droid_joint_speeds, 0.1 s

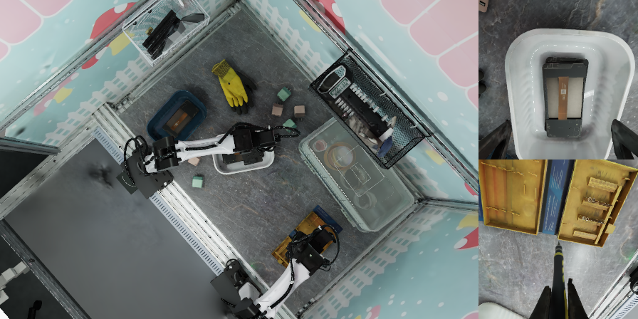R joints 6 89 77 -79 -1 75, 264 -275 155, -2 0 -100, -94 -35 2, 15. L joints -29 113 99 -68 -1 -1, 362 114 128, 12 -6 -99, -43 -90 0, 93. Camera 247 42 1517, 3 4 -100, 78 -62 0

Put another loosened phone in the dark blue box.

[0.00, 0.00, 0.00, 0.00, 0.00, 0.00, 1.00, -0.01, 0.05, -0.17, 0.17, 0.03, 0.02, 0.03]
